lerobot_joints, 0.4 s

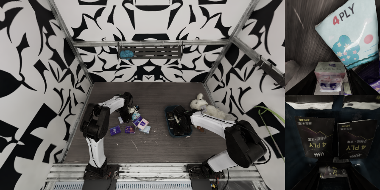R joints 26 93 51 -47 0 21, 235 -193 25, 1 1 -100, 8 -100 -1, 53. L joints -18 115 78 -53 0 45, 344 194 16, -1 0 -100, -88 -47 1, 62. Camera -54 65 801, 63 0 -78, 0 -100 0
{"right_j1.pos": 25.9, "right_j2.pos": 92.7, "right_j3.pos": 51.0, "right_j4.pos": -47.0, "right_j5.pos": -0.1, "right_j6.pos": 21.0, "right_grip.pos": 61, "left_j1.pos": -18.1, "left_j2.pos": 115.2, "left_j3.pos": 78.0, "left_j4.pos": -53.0, "left_j5.pos": 0.4, "left_j6.pos": 44.9, "left_grip.pos": 71}

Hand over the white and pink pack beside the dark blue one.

{"right_j1.pos": 26.3, "right_j2.pos": 94.3, "right_j3.pos": 49.7, "right_j4.pos": -45.2, "right_j5.pos": 0.3, "right_j6.pos": 21.8, "right_grip.pos": 48, "left_j1.pos": -17.9, "left_j2.pos": 115.5, "left_j3.pos": 77.9, "left_j4.pos": -51.7, "left_j5.pos": 0.3, "left_j6.pos": 44.5, "left_grip.pos": 38}
